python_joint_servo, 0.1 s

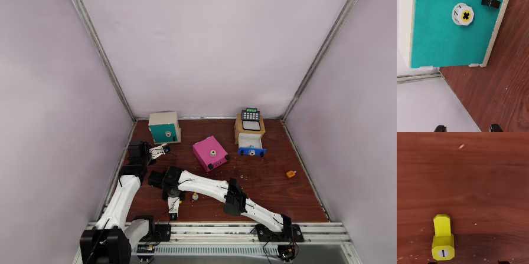R joints 76 150 149 -84 2 -109, 146 191 57, 4 8 -100, -4 100 8, 44. L joints 2 61 45 -16 -1 74, 348 318 196, 83 4 -55, -52 -28 -81, 35. Camera -112 59 873, 64 1 -77, 0 -100 -2
right.servo_j([1.327, 2.610, 2.603, -1.465, 0.039, -1.898])
right.gripper.move(0.044)
left.servo_j([0.031, 1.069, 0.784, -0.286, -0.022, 1.299])
left.gripper.move(0.035)

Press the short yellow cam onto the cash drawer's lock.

right.servo_j([1.326, 2.616, 2.591, -1.535, 0.026, -1.905])
